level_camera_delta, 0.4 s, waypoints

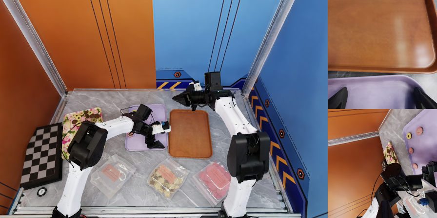R 49 622 586, -87 38 32, 32 92 -23, 0. L -13 863 519, 70 71 -3, -2 -2 -100, 88. Camera 881, 0 77 64, 100 1 0

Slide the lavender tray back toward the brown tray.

R499500500500500500500 L485490510499497503501
